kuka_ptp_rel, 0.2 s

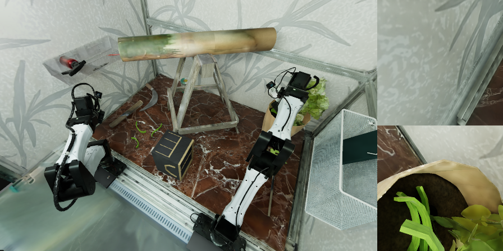R joints -3 134 140 -52 1 -61, 607 -339 223, 68 -5 -73, 60 -52 60, 3. L joints 45 28 20 -25 -15 31, 144 497 150, 42 73 -53, 50 -68 -54, 22. Camera -117 -236 782, 54 32 -78, 51 -86 0

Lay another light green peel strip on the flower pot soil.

R: PTP_REL {A1 0.04, A2 3.09, A3 3.67, A4 -2.02, A5 0.18, A6 0.22}
R: GRIP(0.6)
L: GRIP(22.1)
